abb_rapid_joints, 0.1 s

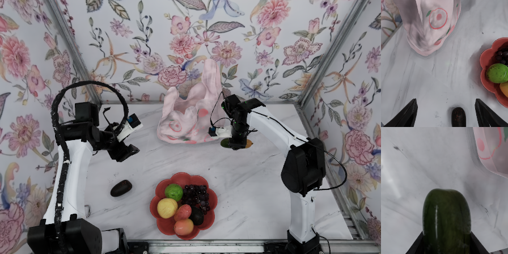R joints 26 118 108 -73 7 -56, 390 -132 124, 15 -5 -99, 98 -15 15, 48. L joints 10 76 79 -67 32 60, 300 267 250, 46 -45 -76, -81 -57 -15, 72. Camera -135 59 868, 64 0 -77, 0 -100 0
T_ROB_R: MoveAbsJ [26.4,118.3,108.4,-73.1,7.5,-55.7], vmax, fine, tool0;
T_ROB_R: g_MoveTo 48.4;
T_ROB_L: MoveAbsJ [9.5,75.6,78.5,-66.6,31.6,60.2], vmax, fine, tool0;
T_ROB_L: g_MoveTo 72.1;

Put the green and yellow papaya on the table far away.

T_ROB_R: MoveAbsJ [21.8,116.6,107.9,-68.8,8.2,-61.3], vmax, fine, tool0;
T_ROB_R: g_MoveTo 41.3;
T_ROB_L: MoveAbsJ [7.6,74.3,80.9,-59.4,35.9,54.2], vmax, fine, tool0;
T_ROB_L: g_MoveTo 77.4;
